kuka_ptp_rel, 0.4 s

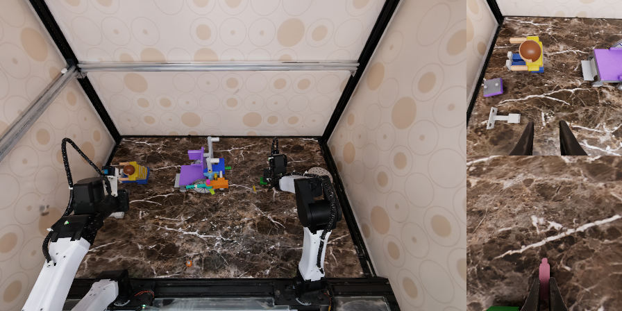R joints 9 116 64 4 9 8, 492 -254 22, 67 -4 -74, -5 -100 2, 10. L joints 3 49 45 -37 0 0, 276 324 209, 75 4 -66, 6 -100 0, 27. Camera -109 -58 888, 64 -1 -77, 0 -100 1

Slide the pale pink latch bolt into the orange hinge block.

R: PTP_REL {A1 -0.97, A2 -9.20, A3 -0.09, A4 -13.30, A5 -21.09, A6 -26.60}
R: GRIP(3.6)
L: GRIP(26.7)
